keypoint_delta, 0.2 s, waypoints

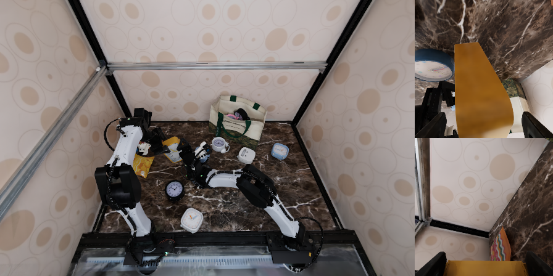R -102 715 543, -24 8 97, 34 94 1, 83. L -200 682 517, 42 86 29, -37 -13 92, 77. Camera 882, 1 77 64, 100 -1 0

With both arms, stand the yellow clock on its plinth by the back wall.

R500500500514538500486462500 L503495499496495511500503504
